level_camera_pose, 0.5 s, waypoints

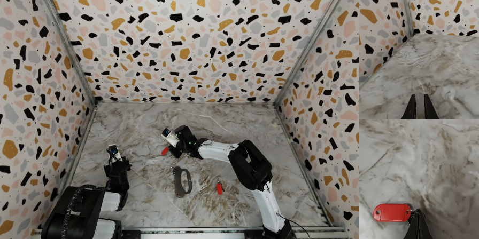R -24 857 532, -53 72 45, 57 -10 81, 3. L -276 779 434, -39 24 89, 92 9 38, 12. Camera 875, 2 77 64, 100 -2 0
R494714383447572545557490581003 L431695359461524589592509538012

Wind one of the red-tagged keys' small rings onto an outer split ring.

R492713383484588544563475573000 L431695359461524589592509538011
